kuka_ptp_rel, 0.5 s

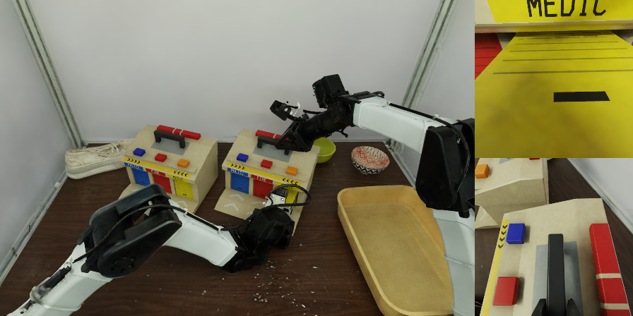R joints 20 128 116 -38 -34 -33, 503 -115 173, 30 70 -65, 91 -41 -1, 14. L joints -63 143 90 26 -34 -16, 367 -102 23, 84 -38 -39, -42 -91 -2, 56. Camera -177 16 669, 78 -1 -63, -1 -100 0

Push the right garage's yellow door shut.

R: PTP_REL {A1 0.05, A2 -0.12, A3 -0.23, A4 0.24, A5 0.15, A6 0.16}
R: GRIP(0.0)
L: PTP_REL {A1 -0.38, A2 0.66, A3 -1.35, A4 3.30, A5 -0.75, A6 0.33}
L: GRIP(56.2)
